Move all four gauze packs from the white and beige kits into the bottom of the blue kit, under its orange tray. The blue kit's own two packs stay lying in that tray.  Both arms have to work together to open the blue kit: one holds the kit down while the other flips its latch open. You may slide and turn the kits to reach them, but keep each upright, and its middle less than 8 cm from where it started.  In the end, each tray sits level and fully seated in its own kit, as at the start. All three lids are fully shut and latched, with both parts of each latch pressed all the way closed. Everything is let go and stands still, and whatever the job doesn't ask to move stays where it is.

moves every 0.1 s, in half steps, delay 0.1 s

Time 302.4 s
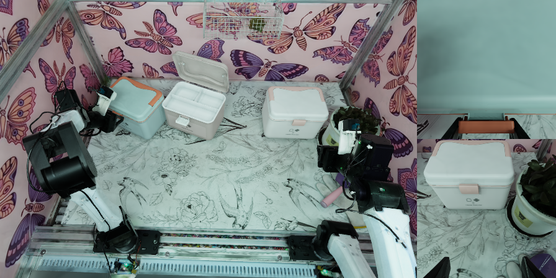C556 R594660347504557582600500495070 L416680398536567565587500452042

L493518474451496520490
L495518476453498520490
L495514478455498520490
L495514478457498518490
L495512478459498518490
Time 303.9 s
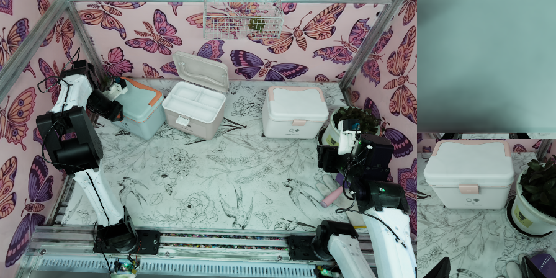C556 R594660347504557582600500495070 L415681397515595527587500452042

L504504532533502488490
L506506532535502486490
L506504532535502486490
L506504532535502486490
L506500534535502486490
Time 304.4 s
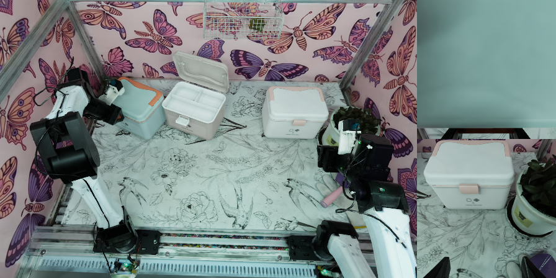C556 R594660347504557582600500495070 L416681398523588542588500452042

L506496536537504486490
L506496534537502484490
L505496528539502484490
L503504516531500486490
L502512504521500487490
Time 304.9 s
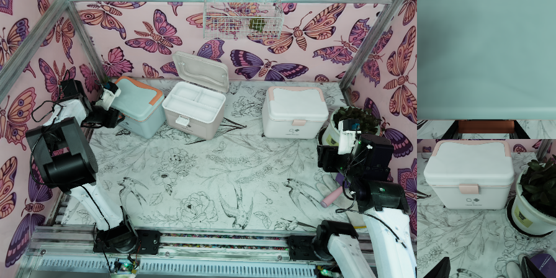C556 R594660347504557582600500495070 L417681400533574559587500451042

L500512504512498493490
L500512504
L500514502
L500514502
L500514502
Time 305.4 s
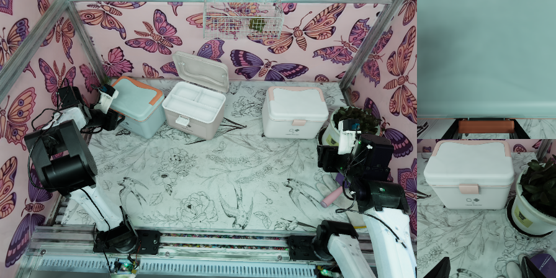C556 R594660347504557582600500495070 L417681400536568565587500452042

L500514502
L500514502
L500514502
L500514502496498500514
L500514502496498500514
L500512502496498502513
L500504506
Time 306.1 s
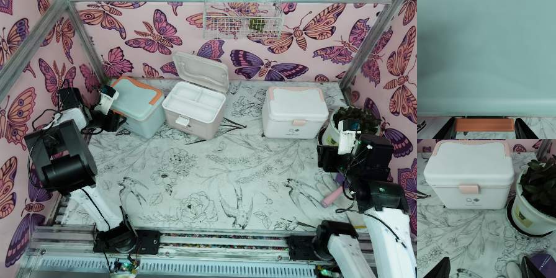C556 R594660347504557582600500495070 L417682399536569564588499452054

L500496508
L498494506
L495474512526504491500
L493454516547506484500
L494450506555508477500
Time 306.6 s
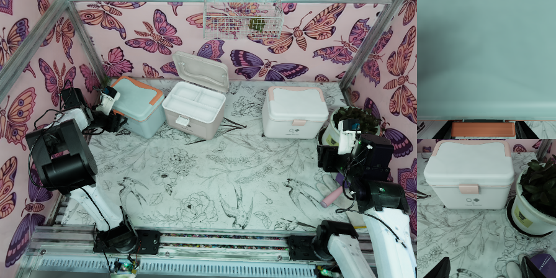C556 R594660347504557582600500495070 L417683400536567565588500452055

L490440500559508477500
L489450489549504480500
L489464477539502482500
L495464482529502489500
L498458494524504495500
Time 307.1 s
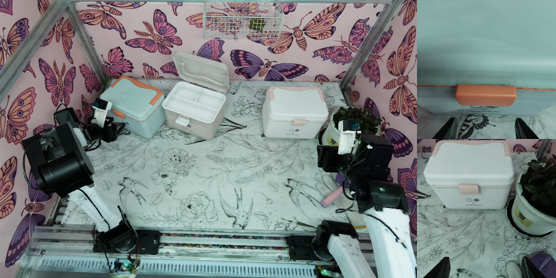C556 R594660347504557582600500495070 L415686395543547577588496453055

L500452506520506501471
L500456504516504501471
L500460502514504501484
L498462502512502501500
L498468500510502502500
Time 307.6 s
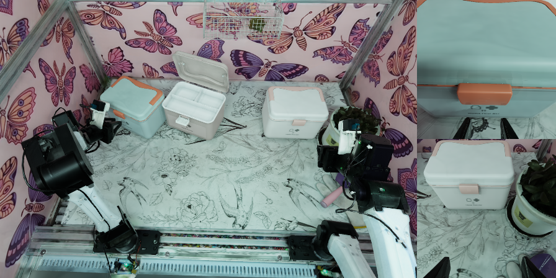C556 R594660347504557582600500495070 L415683395545542579588497452027

L498482500506502500500
L498494500
hold
hold
hold
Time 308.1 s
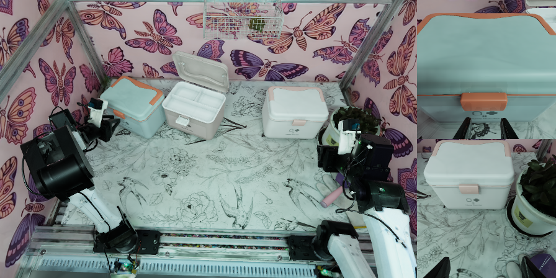C556 R594660347504557582600500495070 L415680395546539580587499451027

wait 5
L500504500
L500506498
L500506498
L500506498
L500506500
L500504500
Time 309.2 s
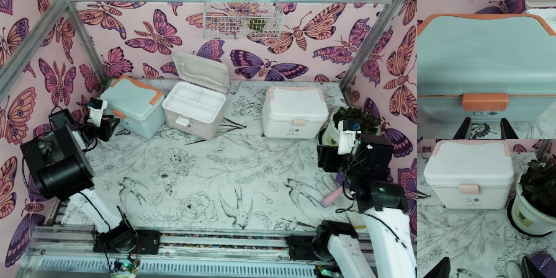C556 R594660347504557582600500495070 L415680395546539580587499451027

L500504500
L500504500
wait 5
L500504508502498500500
L501506516504496500500
L505504520
L507500522
L511500517
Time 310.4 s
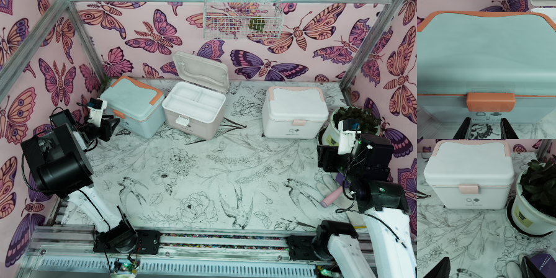C556 R594660347504557582600500495070 L414681397545538581588499452027

L513506515
L509506512
L506508508
L506506506
L508506506
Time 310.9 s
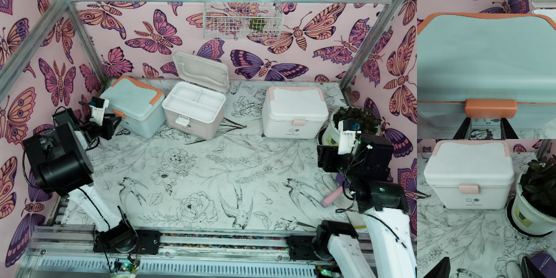C556 R594660347504557582600500495070 L415681399545538581588499452027

L508506506
L508504504
L508504502
L506504500
L506504500
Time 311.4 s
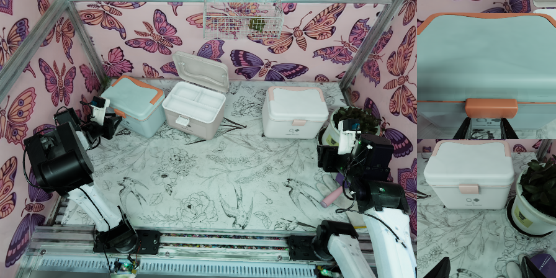C556 R594660347504557582600500495070 L415681399544537582588500453027

L504502500
hold
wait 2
L499496476486500497500
L496492454474498493500
L494466452467486488500
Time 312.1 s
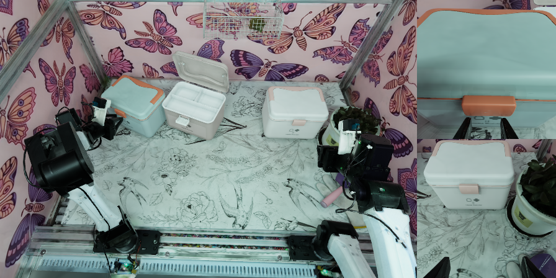C556 R594660347504557582600500495070 L417683398544540580588496453027

L486428463471474485500
L511406473471464479500
L543406478469458472500
L573412478464456464500
L581416478462452460500
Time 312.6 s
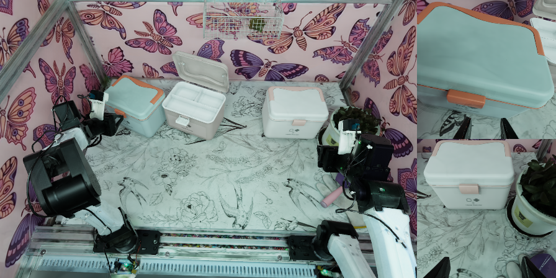C556 R594660347504557582600500495070 L422672393539550578592479467027

L573416478462448460500
L567412483462444460500
L567408483464444462500
L567408481466444462500
L567406483468444462500
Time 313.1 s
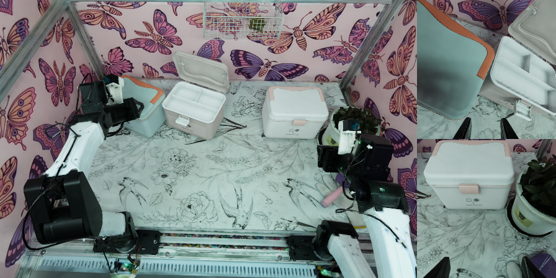C556 R594660347504557582600500495070 L444657391535558574589454494027

L565406485470446461500
L566408499474450463500
L567418511476452465500
L568448533474458469509
L566470545475462473509
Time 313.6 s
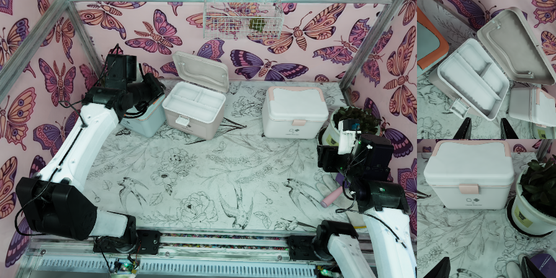C556 R594660347504557582600500495070 L465638391534560572574436519028

L561490561475464475516
L559500569477466477511
L558506577479468481517
L558506583481472483512
L550498578487476487516
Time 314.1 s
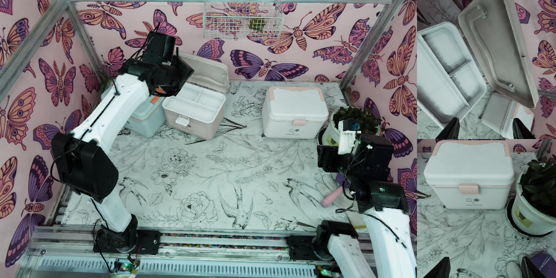C556 R594660347504557582600500495070 L484639405533567567560430540053

L541494568489480489510
L522490547494484492505
L512484535498486494500
L495488516500490498500
L486488509500492500500
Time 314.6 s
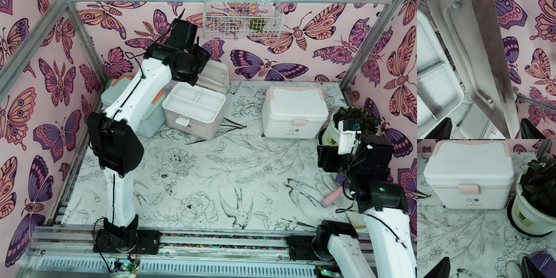C556 R594660347504557582600500495070 L495640418534567566551428547065

L482488503500492502500
L482488503500494502500
L482488505502494504500
L484490505502494504500
L484492505
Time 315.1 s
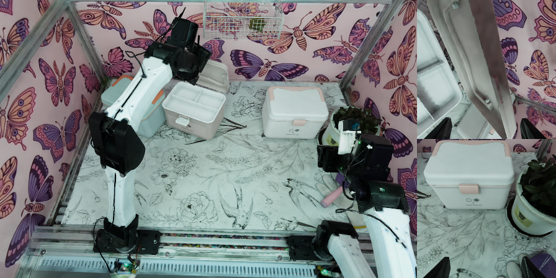C556 R594660347504557582600500495070 L495640418533567566550428548065

L488496503
L492498502
hold
hold
hold
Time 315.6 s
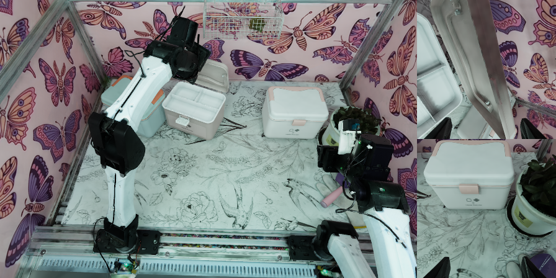C556 R594660347504557582600500495070 L494639418531568567550429549065

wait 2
L509508526
L520518549
L521526553
L516538537
L507532524
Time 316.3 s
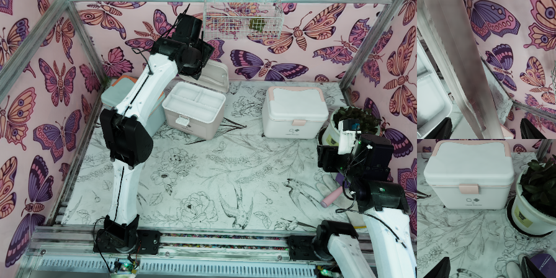C556 R594660347504557582600500495070 L497641425531567568550428548065

L507518522
L507500522506502498483
L505494520506502496483
L500488506508502496486
L496484494510502496495
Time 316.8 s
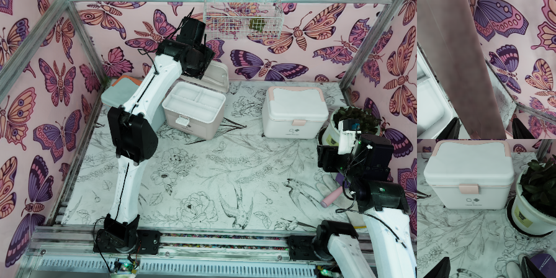C556 R594660347504557582600500495070 L499645429531568567550429549048

L487486473510502496500
L475474449512502495500
L473470443516502493500
L475464449523502489500
L478462457533502484500
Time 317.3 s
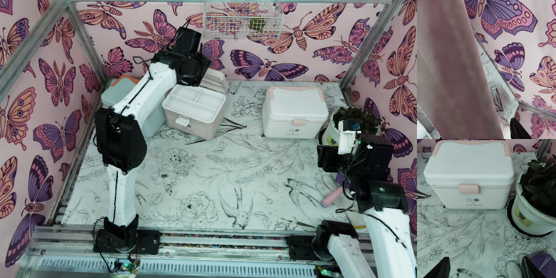C556 R594660347504557582600500495070 L495649421531567567550428549045

L480462459539502482500
L482462463545502480500
L484460469547502480500
L487462475549502480500
L487462477551502479500
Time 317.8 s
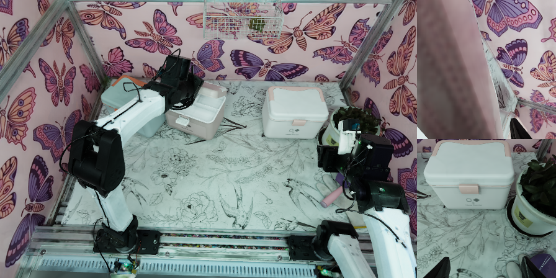C556 R594660347504557582600500495070 L490657410534558574546421541045

L487464479551502479500
L487464479551502479500
L487462483551502479500
L489462483551502479500
L489476483545502482500
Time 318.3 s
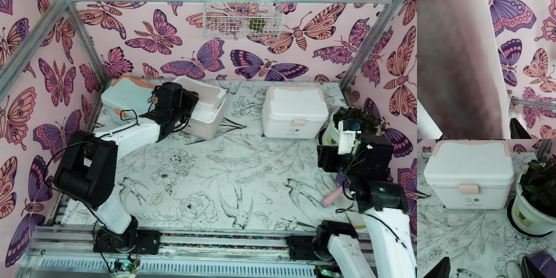C556 R594660347504557582600500495070 L487666404538543582539413528045

L491490480539504484500
L493492482529504489500
L495496488524504491500
L493488484518504493500
L491486474514504495500
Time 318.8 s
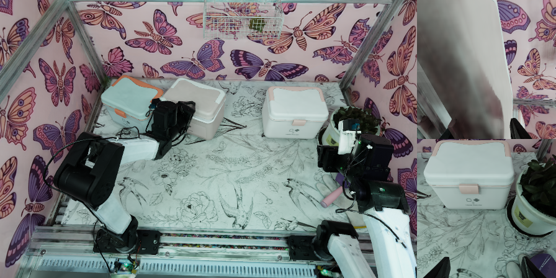C556 R594660347504557582600500495070 L485672400539532586535408518045

L486486465510504498500
L482486459506504500500
L482484455506504500500
L482482457506504500500
L488480467506504500500
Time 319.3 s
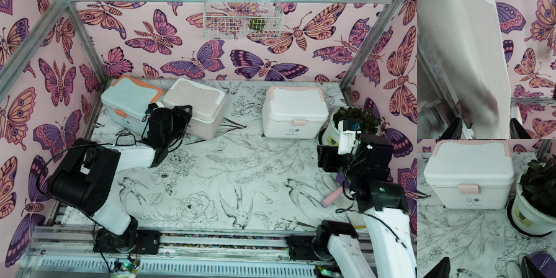C556 R594660347504557582600500495070 L482672395539529587534407516045

L493476480508504500500
L497482486506504500500
L497490488506504500500
L497490488506504500500
L499490488506504500500
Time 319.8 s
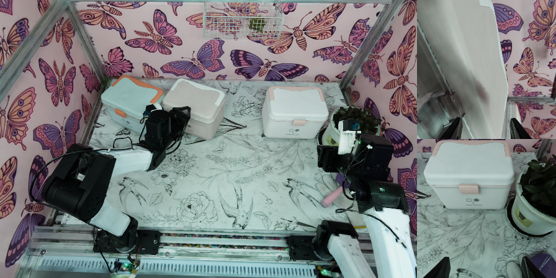C556 R594660347504557582600500495070 L481671393539529587533407515045

L500484492506504500500
L502480496508502498500
L502486498
L502496500
hold
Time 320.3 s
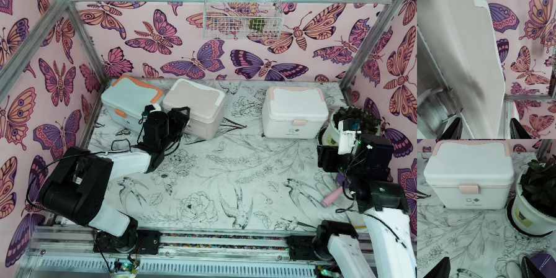C556 R594660347504557582600500495070 L481669392541526588533407513045

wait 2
L502504500
L502504500
L502504500
L498506500516512543500
L494508500536524584500
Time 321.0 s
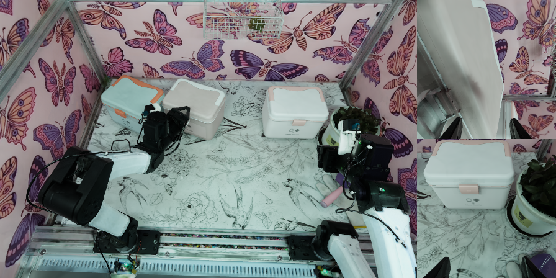C556 R594660347504557582600500495070 L481668392541525588534407511045

L492512498545530606508
L486514499548530612508
L484516499547530610509
L484514501547530608505
L486500505549526600507
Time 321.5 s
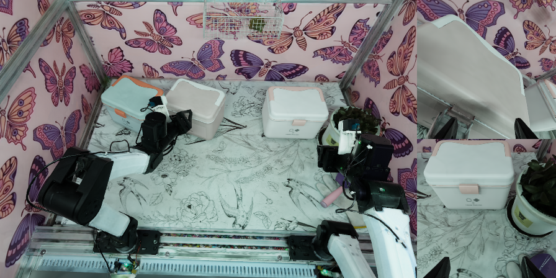C556 R594660347504557582600500495070 L479669392541527587579443481055

L488488507553524592505
L490490508550518572506
L488496509545512554500
L492524508534508532500
L496544506525504515500
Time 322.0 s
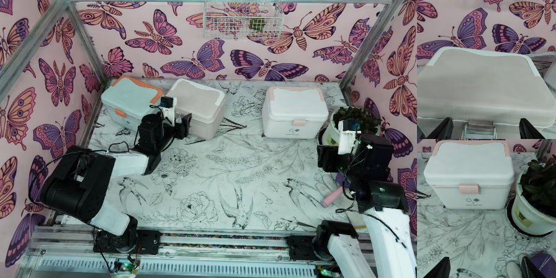C556 R594660347504557582600500495070 L478669392540521589592492460063

L498558504516502505500
L498558502514502499500
L498564500508500500500
L498574498500500500500
L498548500500500500494
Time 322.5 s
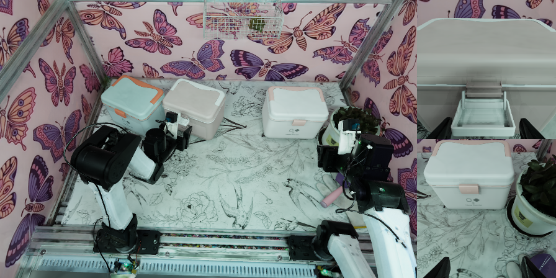C556 R594660347504557582600500495070 L477687392540522589591499459063

L498516502502500498494
L498496504504500498463
L498504502498500500466
L498520500488500505482
L498530500480500507500
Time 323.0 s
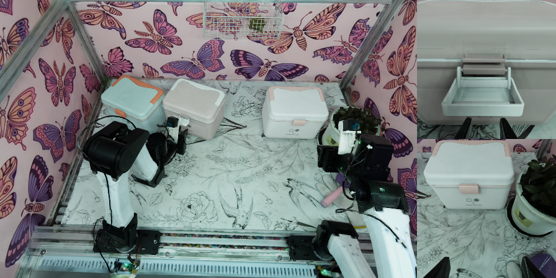C556 R594660347504557582600500495070 L477691391540523589591500459025

L498514500476500509500
L500486502478500507500
L500462504482500507500
L498464502480500507500
L496482496475500511500
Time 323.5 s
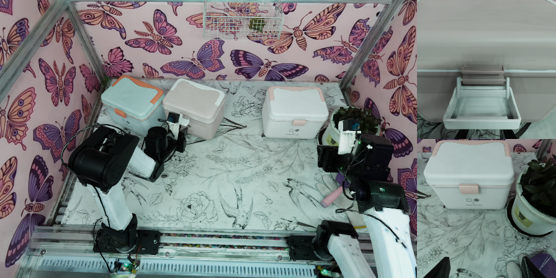C556 R594660347504557582600500495070 L478688392540531586591499458025

L494492492471498511500
L494492492471498511500
L494488492473498511500
L496472502478498509500
L500458510486498507500
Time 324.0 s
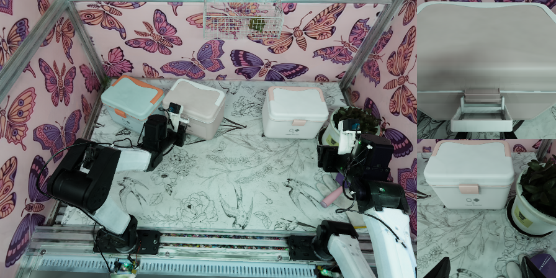C556 R594660347504557582600500495070 L478683391538544581591499458025

L496482500482498509500
L491506488479498511500
L494490494482498509537
L498468504488498507537
L500460510494498504520
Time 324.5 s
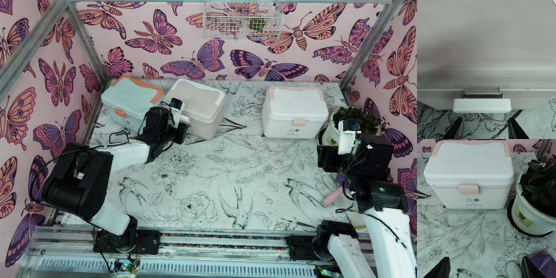C556 R594660347504557582600500495070 L477682391536555576591499458051

L498466508
L496486500
L494496496
L496492500
L496488502
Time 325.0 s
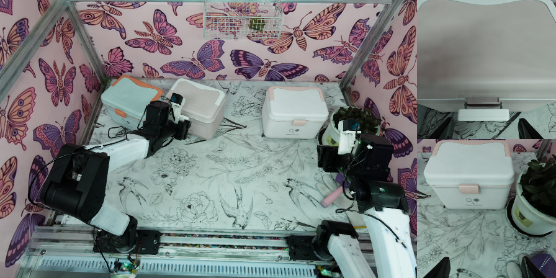C556 R594660347504557582600500495070 L477679392535557575591499458061

L498486504
L498486504
L500490502
hold
hold
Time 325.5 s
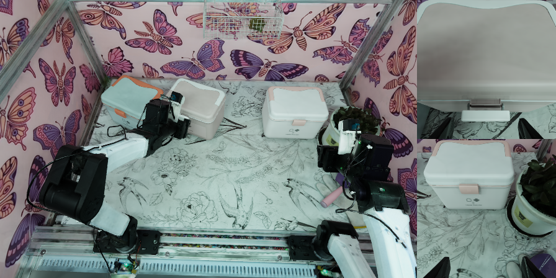C556 R594660347504557582600500495070 L477677392534557575591500459061

hold
L504512510494500502500
L509524518486500505500
L507526518486500505500
L502536506486500505500
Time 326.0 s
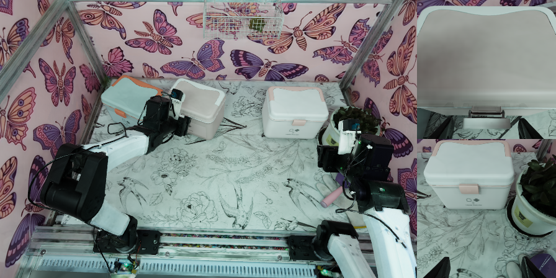C556 R594660347504557582600500495070 L478676394534557575591500459061

L498538494488500505500
L500532494490500502500
L500530496492500502500
L500528496492500502500
L500526496492500502500
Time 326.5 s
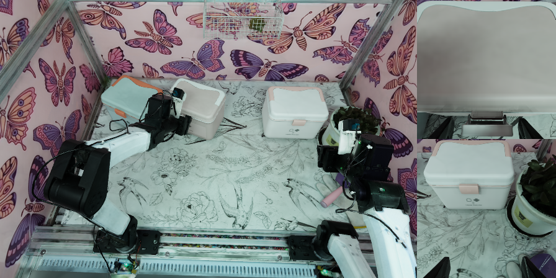C556 R594660347504557582600500495070 L478677395533560573591500459061

L500518496
L500510498
hold
hold
hold
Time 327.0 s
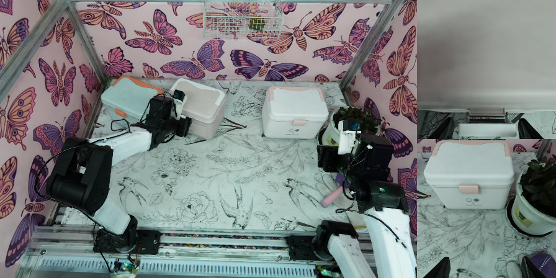C556 R594660347504557582600500495070 L478680394533562571591500459061

L500500500500500500460
L500500500500500500460
L500500500500500500460
L500500500500500500460
L500500500500500500460
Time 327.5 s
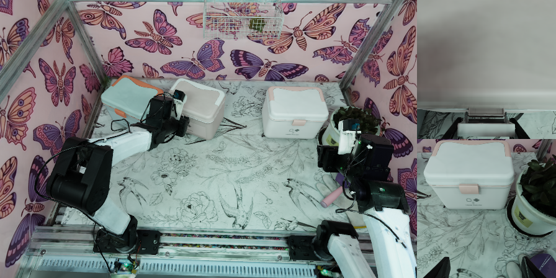C556 R594660347504557582600500495070 L478680394533562571591499459042

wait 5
L493518484480500509490
L486534467459500518490
L486532467449500523490
L486530465447500525490
L484528463447500525490
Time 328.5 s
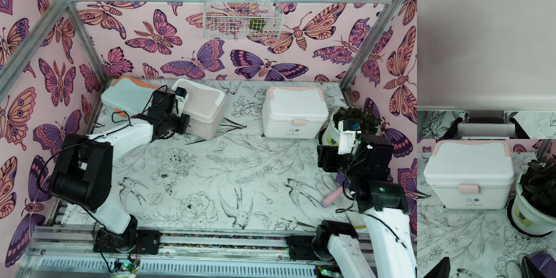C556 R594660347504557582600500495070 L478680394529572563591500459042

L484524461447500525490
L484520461447500525490
L484516463447500525490
L486510467451500522490
L489504473457500520490
